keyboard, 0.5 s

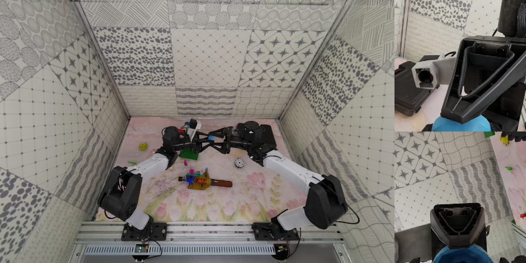R 78 599 447, -95 19 27, 9 93 -34, 57. L 68 601 447, 98 -1 20, 19 -30 -93, 45. Camera 888, 1 77 64, 100 -2 0

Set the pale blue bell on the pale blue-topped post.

R> d30 f7 s22 i2 e1 l5 L> a4 f49 s10 k17 q8 j16 x45
